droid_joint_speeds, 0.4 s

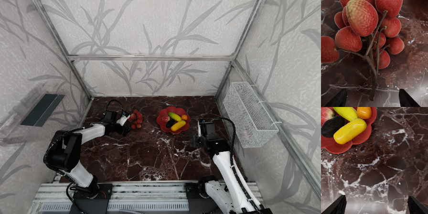R joints 8 51 45 -50 5 7, 237 -287 170, 56 -1 -83, -2 -100 0, 84. L joints -12 97 51 -10 13 17, 381 181 64, 49 -34 -80, -55 -84 2, 70. Camera -128 -59 888, 65 -1 -76, 0 -100 1

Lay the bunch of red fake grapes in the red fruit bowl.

[0.00, 0.00, 0.00, 0.00, 0.00, 0.00, 0.10, -0.03, 0.16, 0.03, 0.15, -0.02, -0.02, 0.43]
